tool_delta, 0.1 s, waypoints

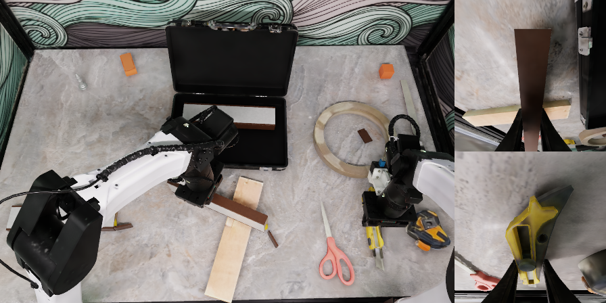R 339 824 232, -3 99 -12, 100 2 -4, 35. L -45 775 279, 10 99 -4, 44 -1 90, 22. Camera 840, 0 89 45, 100 0 0

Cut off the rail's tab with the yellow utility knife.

R488502504497495501465 L502500503500502500478
